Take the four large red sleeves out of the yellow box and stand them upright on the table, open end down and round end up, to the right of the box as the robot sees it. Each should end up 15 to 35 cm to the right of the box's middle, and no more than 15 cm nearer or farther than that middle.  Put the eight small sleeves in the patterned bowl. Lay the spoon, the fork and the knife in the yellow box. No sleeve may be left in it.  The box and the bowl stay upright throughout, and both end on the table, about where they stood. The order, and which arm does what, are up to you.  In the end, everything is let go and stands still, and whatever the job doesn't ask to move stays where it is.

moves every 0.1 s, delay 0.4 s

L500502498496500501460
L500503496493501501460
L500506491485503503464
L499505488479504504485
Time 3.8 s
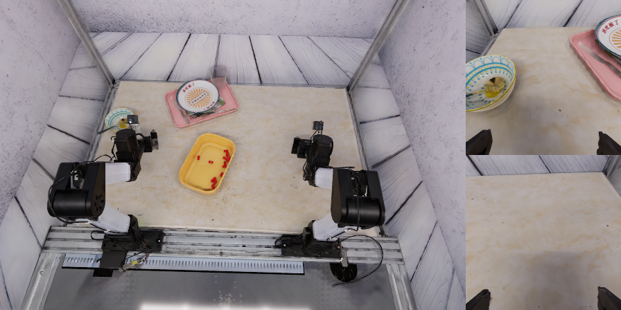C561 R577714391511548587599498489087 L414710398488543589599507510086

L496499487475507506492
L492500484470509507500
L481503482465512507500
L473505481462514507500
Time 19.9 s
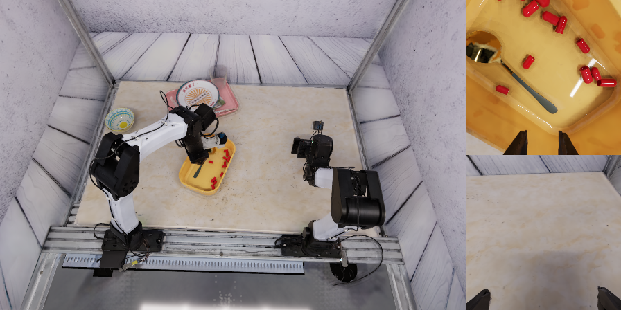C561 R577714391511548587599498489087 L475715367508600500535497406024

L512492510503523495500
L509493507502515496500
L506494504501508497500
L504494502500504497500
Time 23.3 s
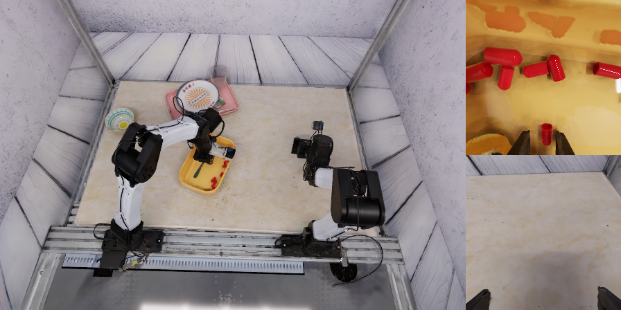C561 R577714391511548587599498489087 L483733373518598498478502402019

hold
hold
hold
hold
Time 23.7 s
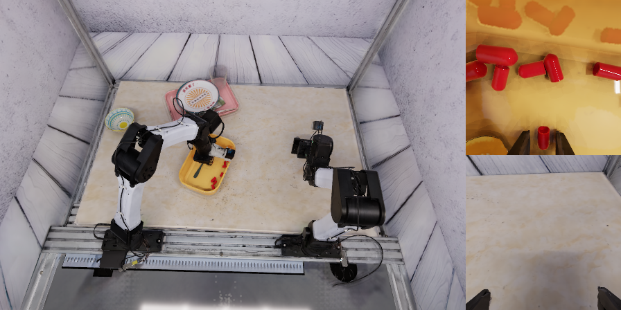C561 R577714391511548587599498489087 L482734373518598498479502402019

hold
L499501500501501501487
L499500500501501501487
L499500500501501501495
hold
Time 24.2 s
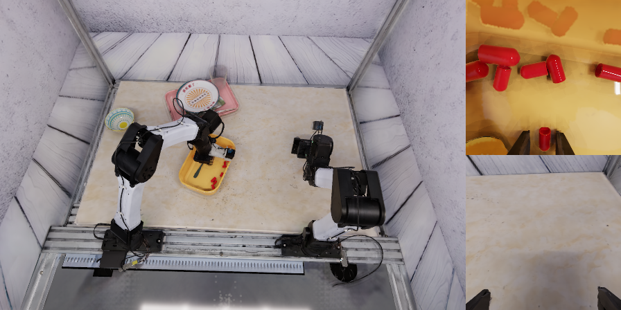C561 R577714391511548587599498489087 L482734373518598498480502402019

hold
hold
hold
hold
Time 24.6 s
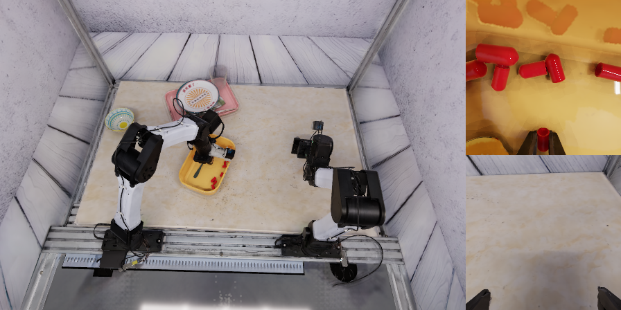C561 R577714391511548587599498489087 L482734373518598498480502402008

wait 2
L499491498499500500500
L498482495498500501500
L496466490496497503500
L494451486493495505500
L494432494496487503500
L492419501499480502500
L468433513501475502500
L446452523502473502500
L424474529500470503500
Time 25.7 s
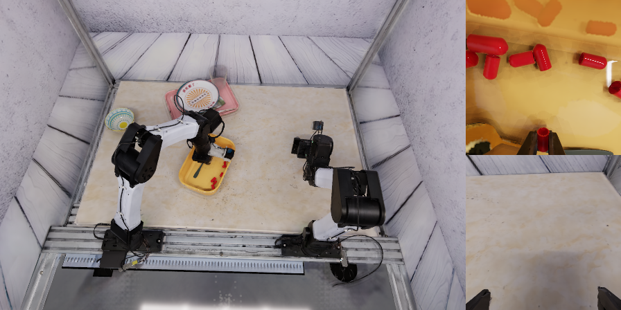C561 R577714391511548587599498489087 L480731371513599495481497402008

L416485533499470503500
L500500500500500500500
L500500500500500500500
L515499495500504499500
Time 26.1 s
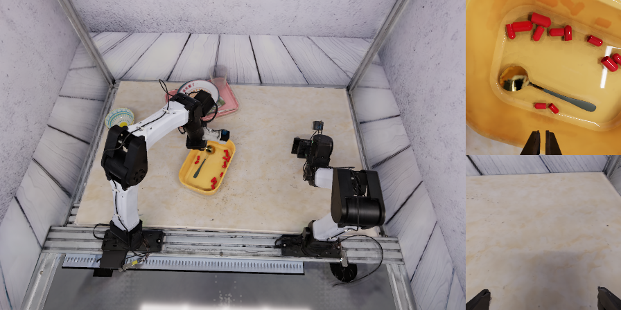C561 R577714391511548587599498489087 L472713378512599501503500400004

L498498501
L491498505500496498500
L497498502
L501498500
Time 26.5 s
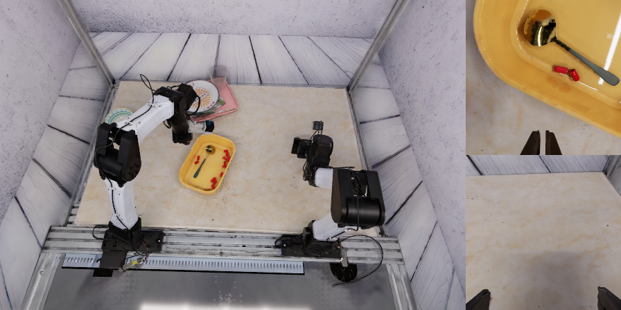C561 R577714391511548587599498489087 L461713383508600502515501401004

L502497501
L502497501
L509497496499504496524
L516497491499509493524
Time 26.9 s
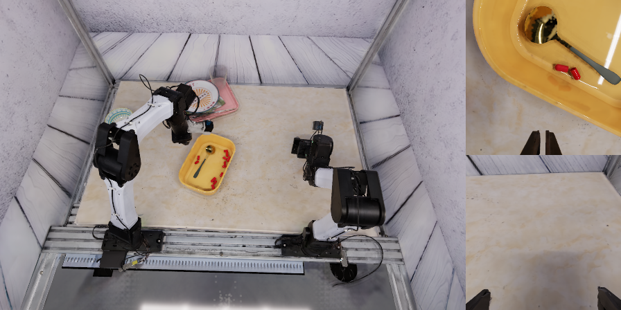C561 R577714391511548587599498489087 L460713383507600501516500401004

L530496482499518488514
L542496475499525485500
L550492469500530482500
L554488467502531480500
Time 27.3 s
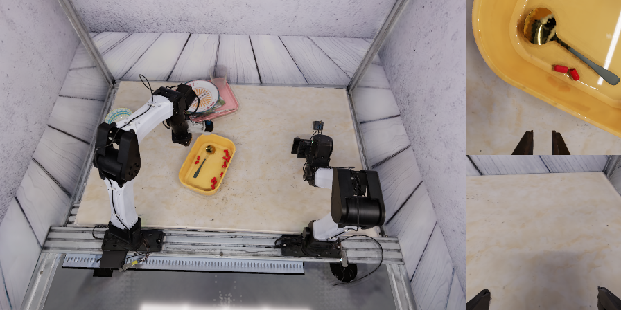C561 R577714391511548587599498489087 L461713383509600501515500401020

L548487469503528481500
L543488472504525483500
L531493480503519487500
L520497485502513490500
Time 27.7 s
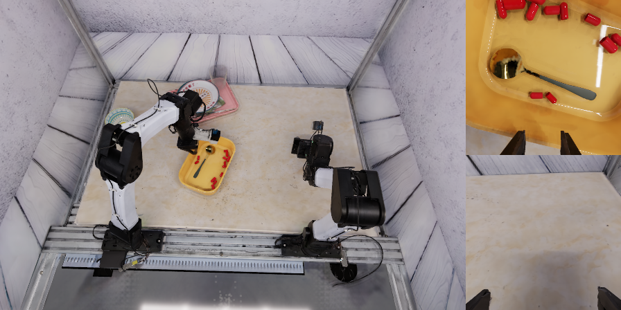C561 R577714391511548587599498489087 L471715375519598494493495400027

L511497491501508493500
L507494495502505495500
L506491498502503495500
L505491498502502496500
